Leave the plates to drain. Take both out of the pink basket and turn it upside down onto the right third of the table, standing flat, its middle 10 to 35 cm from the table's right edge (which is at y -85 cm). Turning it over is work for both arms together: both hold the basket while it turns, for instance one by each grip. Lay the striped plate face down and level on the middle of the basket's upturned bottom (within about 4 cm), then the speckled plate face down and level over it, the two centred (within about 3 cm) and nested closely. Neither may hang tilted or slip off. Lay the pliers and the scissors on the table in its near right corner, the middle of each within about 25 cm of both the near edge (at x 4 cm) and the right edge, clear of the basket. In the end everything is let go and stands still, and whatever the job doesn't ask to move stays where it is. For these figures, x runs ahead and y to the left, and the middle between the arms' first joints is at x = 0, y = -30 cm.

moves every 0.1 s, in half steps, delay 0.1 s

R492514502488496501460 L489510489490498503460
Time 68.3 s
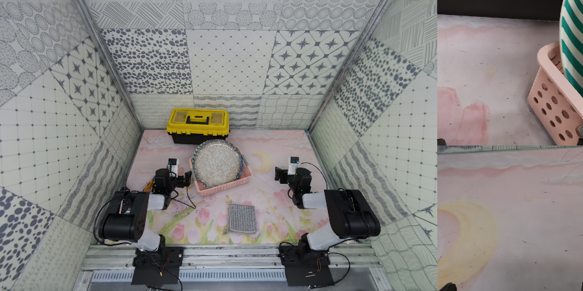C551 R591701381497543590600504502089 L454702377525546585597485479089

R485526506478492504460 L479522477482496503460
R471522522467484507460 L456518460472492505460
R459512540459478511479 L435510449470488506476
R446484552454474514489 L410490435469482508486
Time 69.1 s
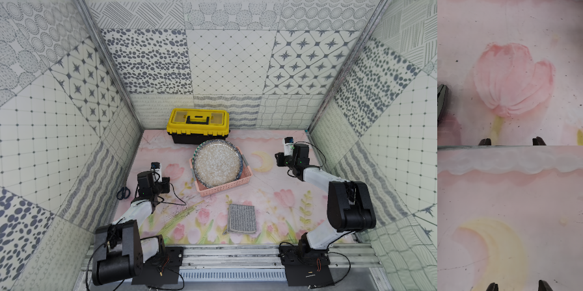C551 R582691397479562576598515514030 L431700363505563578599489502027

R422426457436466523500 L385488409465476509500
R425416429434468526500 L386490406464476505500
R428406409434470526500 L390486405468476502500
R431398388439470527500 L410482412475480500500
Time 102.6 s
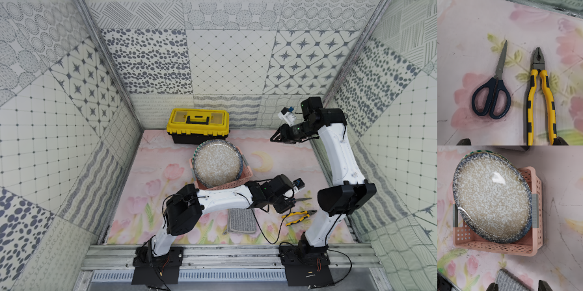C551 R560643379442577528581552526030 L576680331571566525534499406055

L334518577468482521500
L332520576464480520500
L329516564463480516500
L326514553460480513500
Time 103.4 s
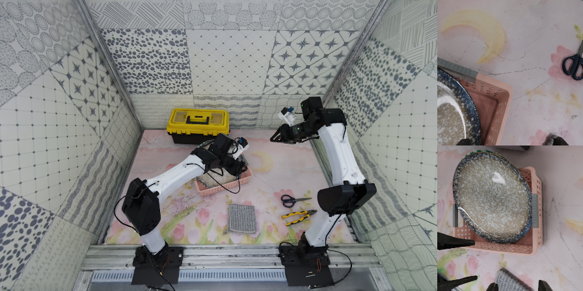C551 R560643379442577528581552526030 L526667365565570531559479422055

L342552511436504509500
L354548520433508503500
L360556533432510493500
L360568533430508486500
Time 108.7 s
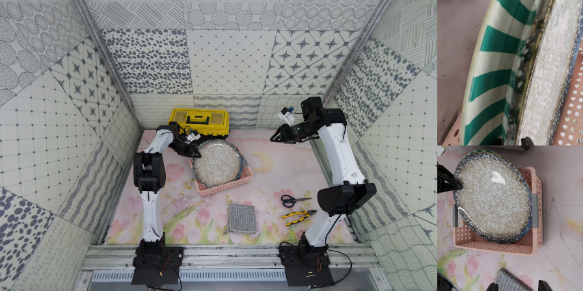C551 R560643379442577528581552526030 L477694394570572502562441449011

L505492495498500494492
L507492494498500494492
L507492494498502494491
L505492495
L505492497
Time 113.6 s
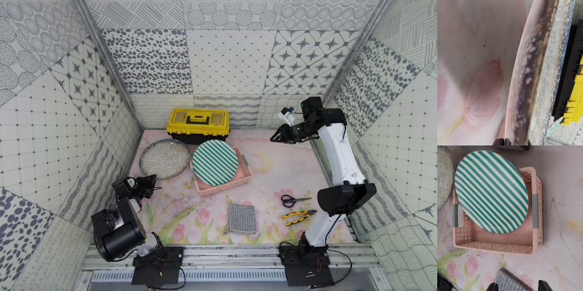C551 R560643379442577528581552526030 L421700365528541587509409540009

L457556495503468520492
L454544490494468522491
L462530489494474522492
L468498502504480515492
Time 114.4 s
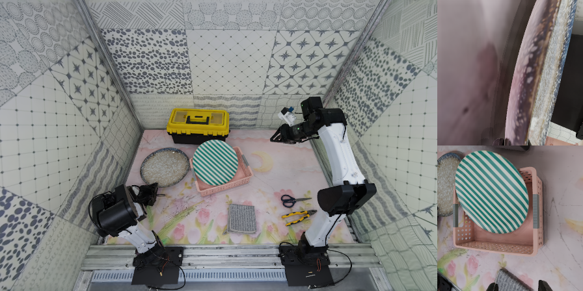C551 R560643379442577528581552526030 L420714362521547586508412547009

L468504498500476506492
L470504498498476507492
L468504498498476507492
L468504498498478507492
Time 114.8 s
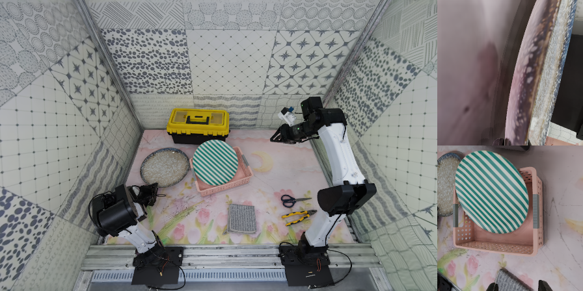C551 R560643379442577528581552526030 L420715361520547586508412546009

L468502498497478505492
L469502500497482505492
L471502501497484505492
L474502503498486507492
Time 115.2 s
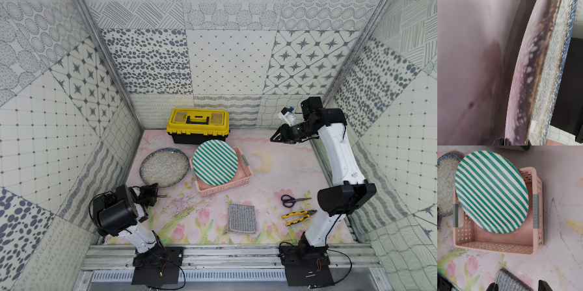C551 R560643379442577528581552526030 L420715361518547586507412547009

L478502502500488506492
L484500500499492504492
L492500500
hold
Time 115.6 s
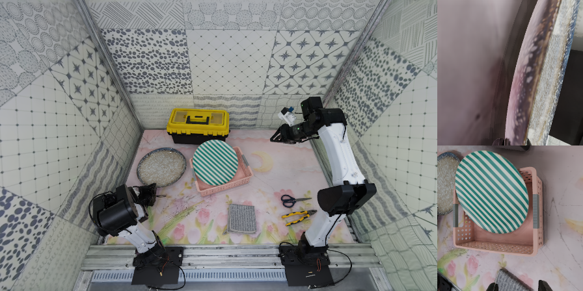C551 R560643379442577528581552526030 L417715361512548587505412548009

hold
hold
R495496526506506509500 L498496501501502502518
R487494553512512515500 L498494501501502502518
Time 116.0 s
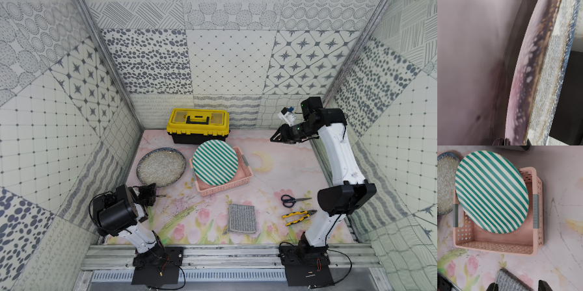C551 R560643379442576529581552526030 L417715361511549587505413548010

R480502588515518527500 L506494490498504501515
R473506615519524539500 L520502482495512495500
R471522630515526550500 L530502465492516492500
R470536643513526557500 L536504449489520490500
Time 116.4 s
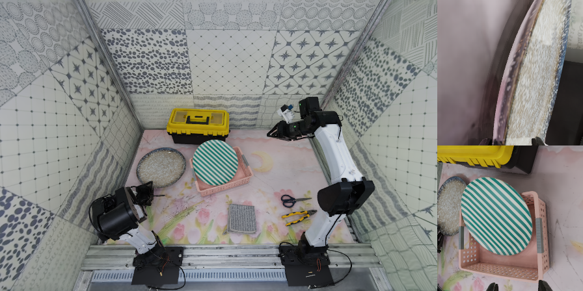C551 R558646389438568538578559522030 L413713360506548588505412548026

R474546635512524559500 L547492452494530493500
R475548625510522561500 L558484462497540495500
R478542597510516561500 L573472495499556498500
R480534580513512563500 L581456524505570503500
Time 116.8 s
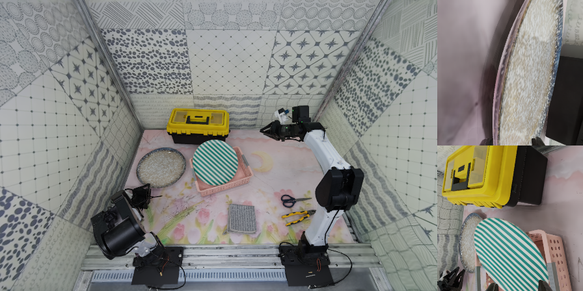C551 R555659406428552547563577510030 L413709356509549587509413548026

R483532554512506561500 L598438563513588509500
R487530537512502559500 L621432580517600510500
R488528509511496555500 L638446581515606508500
R489526490510492553500 L639460573511604510500
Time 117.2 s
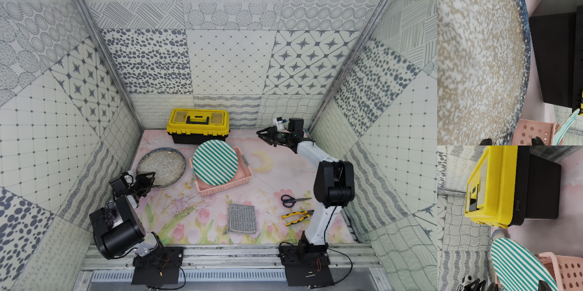C551 R553670412420532551540592505030 L421697369534544583533412533026

R491524465509488549500 L630474561507600511500
R493522450507484548500 L621482550505598511500
R494524431505482542500 L610492539503596510500
R495526419503480536500 L603498528502594508500
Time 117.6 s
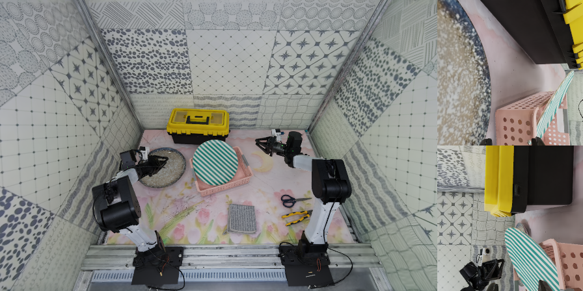C551 R551680406413514548516599502030 L436690387561546565555417508026

R491536420503480528500 L605500513502592501500
R485544427504482522500 L610496500503590497500
R480550449502484514500 L615492488506588490500
R478554464501488510500 L615488482507584486500
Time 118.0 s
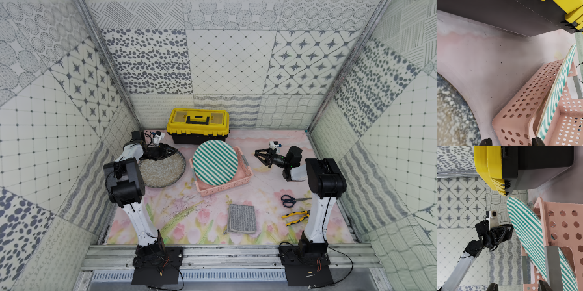C551 R550689394409503540502600497030 L446688399576552540562425479026

R478542481503490505500 L607488475505572480500
R478534487503492503500 L598488472503560479500
R480518489504494501500 L581490468498544476500
R486506493506496500500 L565488472496532476500
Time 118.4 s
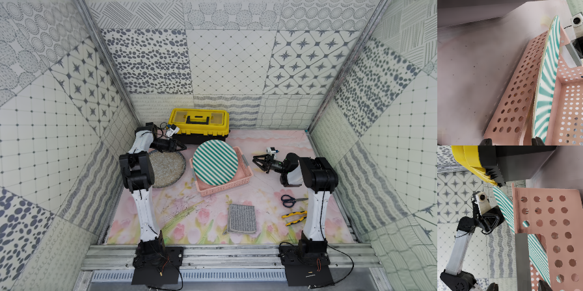C551 R548697392407501537499600494030 L458688403583552518554431452026

R491500496506496500500 L548490471492520477500
R493500498506498500500 L538490473490514478500
R493502498 L535490474488510478500
R493502498 L534490479488508478500
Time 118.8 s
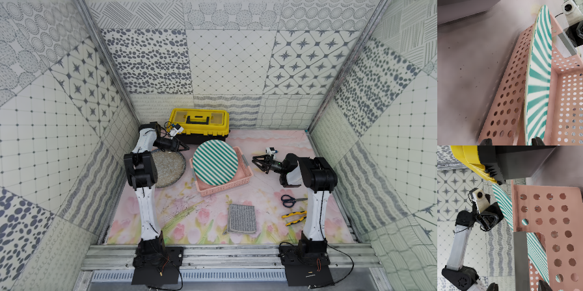C551 R548697391407501536499600495030 L462688402585552512549432446026

R493502498 L534492481488506478500
R494502500 L534494481488506478500
L530492482489506480500
L523492486489504482500
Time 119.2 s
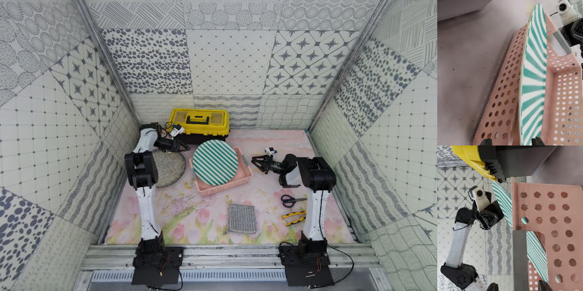C551 R547697391406500535499600497030 L463688401587549509546429446026

L514488490493500488500
L505486495496498493500
L501490498
L499494496
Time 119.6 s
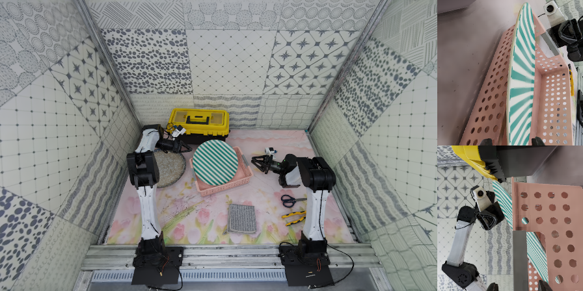C551 R547697391406500535499600497030 L466687400590544507540425448026

L499496496
L499496496
L498492499
L499490502
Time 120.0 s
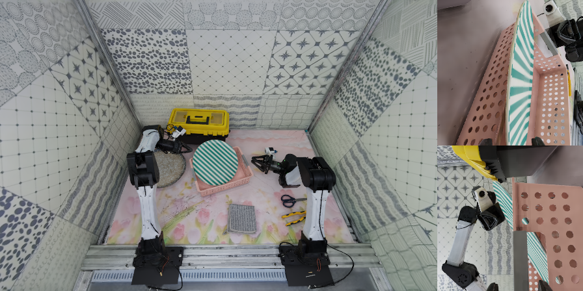C551 R547697391406500535499600497030 L466688399590543506540423450026

L499490502
L499490502
L499490502
L499494502
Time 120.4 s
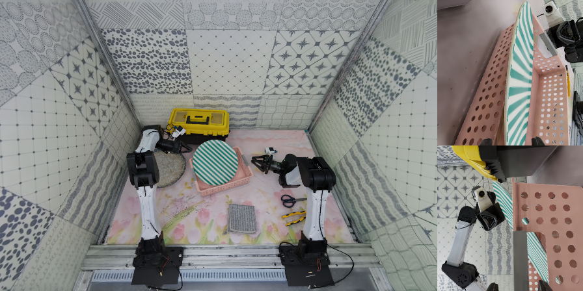C551 R547697391406500535499600497030 L466687399590543506540423450026

hold
hold
L498504501
hold
